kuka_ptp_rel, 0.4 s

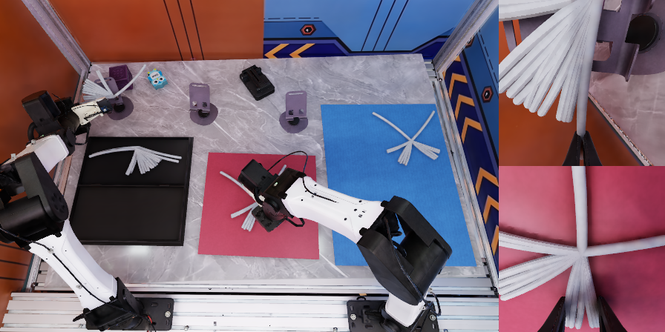R joints 49 112 71 -45 1 7, 240 -32 20, 6 6 -100, 67 -74 -1, 31. L joints 25 125 80 11 9 90, 541 523 80, 81 19 -55, -51 -23 -83, 4. Camera 18 4 863, 40 3 -92, 1 -100 -2

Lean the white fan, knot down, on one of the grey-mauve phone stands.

R: PTP_REL {A1 0.00, A2 0.00, A3 -0.05, A4 0.00, A5 0.00, A6 0.00}
R: GRIP(0.0)
L: PTP_REL {A1 0.06, A2 0.00, A3 -0.17, A4 0.07, A5 0.07, A6 0.03}
L: GRIP(0.0)
